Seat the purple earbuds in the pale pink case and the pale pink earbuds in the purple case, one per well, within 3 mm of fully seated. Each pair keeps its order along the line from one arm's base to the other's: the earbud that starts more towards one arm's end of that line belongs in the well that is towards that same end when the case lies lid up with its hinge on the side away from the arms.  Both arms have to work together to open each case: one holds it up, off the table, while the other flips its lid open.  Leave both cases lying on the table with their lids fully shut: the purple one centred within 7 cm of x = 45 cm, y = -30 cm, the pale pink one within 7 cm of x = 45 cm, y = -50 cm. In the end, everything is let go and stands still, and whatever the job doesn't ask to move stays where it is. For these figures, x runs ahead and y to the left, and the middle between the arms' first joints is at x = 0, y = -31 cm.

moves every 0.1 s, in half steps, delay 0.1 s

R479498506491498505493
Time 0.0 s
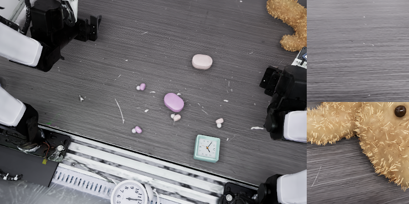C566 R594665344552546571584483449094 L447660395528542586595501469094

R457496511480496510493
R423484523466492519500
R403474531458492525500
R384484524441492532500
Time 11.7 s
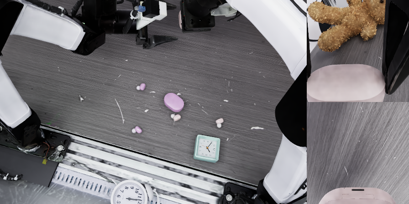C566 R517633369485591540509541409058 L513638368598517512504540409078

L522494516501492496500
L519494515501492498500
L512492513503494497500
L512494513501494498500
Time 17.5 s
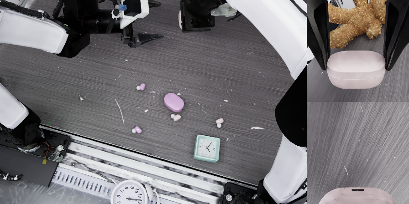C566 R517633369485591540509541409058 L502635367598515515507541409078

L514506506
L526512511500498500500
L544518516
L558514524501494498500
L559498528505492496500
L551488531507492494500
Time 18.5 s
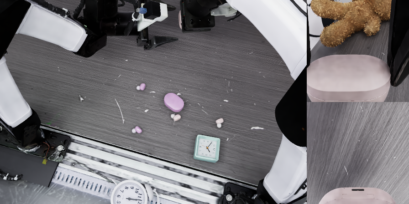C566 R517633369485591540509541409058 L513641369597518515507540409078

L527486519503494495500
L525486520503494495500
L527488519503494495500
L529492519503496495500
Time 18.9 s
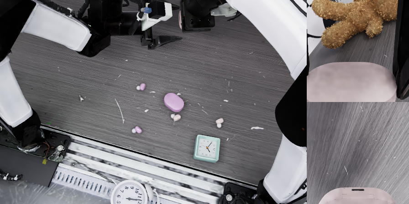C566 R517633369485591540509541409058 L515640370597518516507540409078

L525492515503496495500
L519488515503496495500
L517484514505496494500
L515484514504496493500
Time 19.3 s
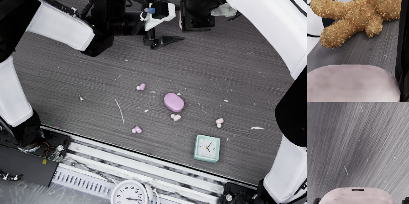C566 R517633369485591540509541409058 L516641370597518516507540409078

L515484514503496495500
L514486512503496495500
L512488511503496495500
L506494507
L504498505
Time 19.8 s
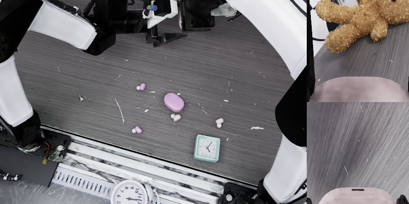C566 R517633369485591540509541409058 L518640371597516517509541409078

hold
hold
hold
hold
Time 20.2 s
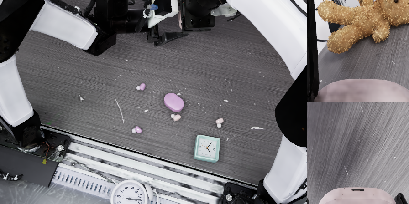C566 R517633369485591540509541409058 L518639372597515518510541409078

L499502498500500500460
L499502498500500500460
L498500501500500500460
R499502496 L496500501502500499460
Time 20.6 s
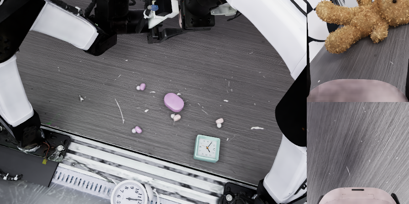C566 R517633370485590541509542410058 L518640371597515517509540409056

R499502496 L498498501502500499460
R499502496 L498500501502500499460
R499502496
R499502496
R499502496
R499502496
R499502496
R501502496
R501502496
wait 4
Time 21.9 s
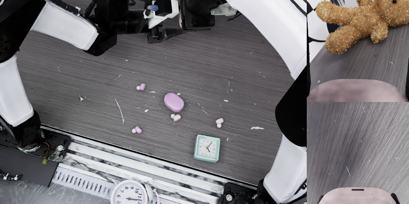C566 R517633369485590540509542410058 L518640371597515517509540409056

R501500498497496509500
R501496498498492520500
R501496496496484535500
R501490496497478545500 L501496502
R503482495499474552500 L501488502
R503480495500474554500 L501486502
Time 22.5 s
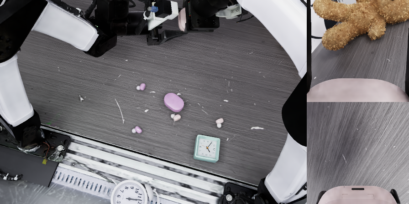C566 R518634369465587535508540409058 L518641371597516517509538408056

R503480495498472557500 L502486501
R503480495498472557500 L502486501
R505482494499472559500 L501486502
R505486494499472559500 L501490502
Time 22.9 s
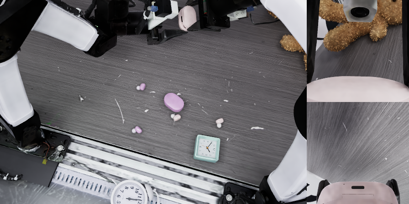C566 R519631369439574528508541409058 L518640371597515517510539409056

R505492494497472559500 L500496500
R503494497497472559500
R503496497495472560500
R505496496495472558500
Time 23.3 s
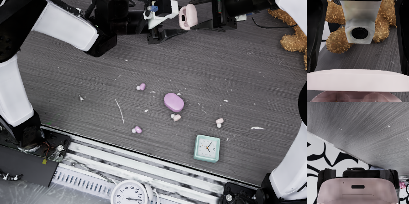C566 R521630369418554518508542410058 L518640371597515518511541409056

R503492497497476551500 L501494498
R503488495499478544500 L503490495
R500486494499486530516 L503488495
R500488494499492519516 L503490495
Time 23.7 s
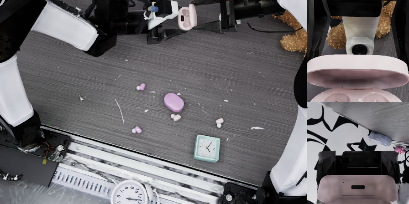C566 R523631369407535508508541409063 L518640372597516518510543410056

R499490496502496512510 L501494498
R499482504509496510500 L500508500490498501490
R500484506511496509500 L499514502488496502490
R500484506511498507500 L499516502488496502490
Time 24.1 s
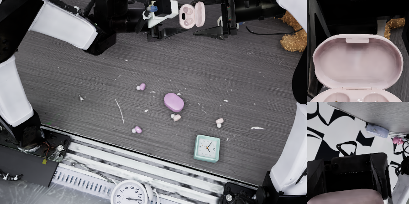C566 R522632368406533506508538408073 L518638371598513516508545411056

R500486508509498508500 L497514505489496503490
R500488508508500506500 L497514505490496503490
R521480506507500502500 L497516505493496504490
R539476503 L499514502495496504490
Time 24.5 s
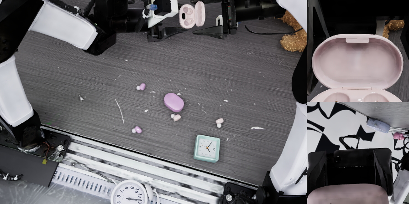C566 R522630368405530505508541409073 L518638371598513516509542410056

R551472501 L499514502
R552476491 L498514501
R531490484494498500500 L498512501
R511500482492496500500 L499512498
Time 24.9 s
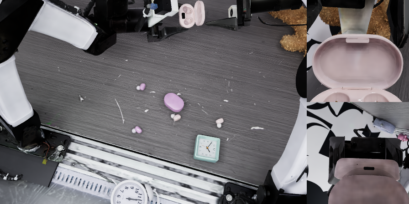C566 R531624370405530509506546411073 L518638371597514518510541409056

R499506484492496500500 L499510498
R498506488492498500500 L499508498
R498504492494500500500 L499508498
R498504494 L499508498
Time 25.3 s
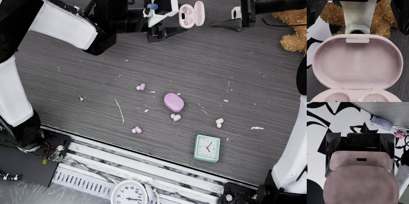C566 R531625369405530507507544410073 L518638371597515518510541409056

R498504494 L499508498
R499504496 L499506498
R499504496 L499504498
R499504496
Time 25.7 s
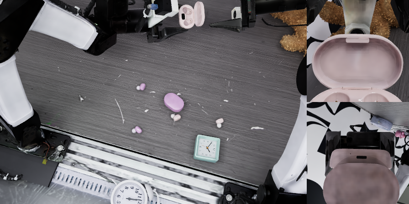C566 R531625369405530507507544410073 L518639372597515518510541409056

R499504496
R499502496
hold
hold
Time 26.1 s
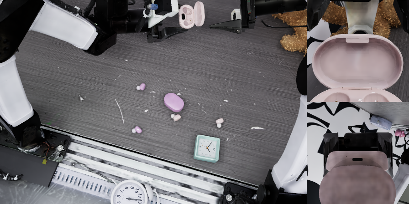C566 R531626368405530507507542409073 L518639371597515518510541409056

hold
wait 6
R510482499501500496500
R522468497500502494500
R542468494491510478495 L509506502498496501490
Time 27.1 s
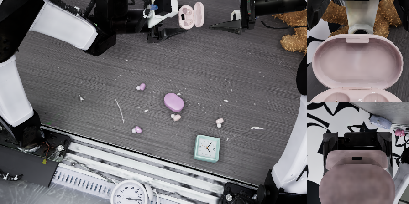C566 R531624368405530506507541409073 L518639371597515518510540409056

R557480489481518464495 L519514501494490500490
R571510481468526449490 L534524500489480499490
R577528477463532438490 L545528503484470496490
R575546473459534433490 L553526509483460493490
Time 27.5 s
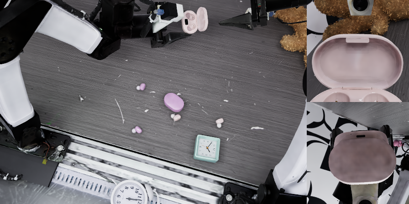C566 R539623366413547511505531405061 L522645369595520522514536408056

R579562472454536430490 L558520518483452491490
R585572477454538430490 L561510528482448489490
R589576477455540428490 L563498537483444484490
R590574473455540428490 L564494539482442482490
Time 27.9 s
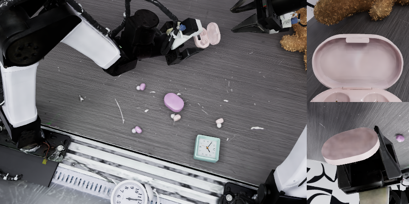C566 R547631362433574510496509401047 L532655366589526537530526408056

R590566473457540425490 L562504538481440485490
R592560472457540425490 L558514533479440487490
R586558468457540427494 L555522531478440490490
R580554468459536433500 L551526531476440490490
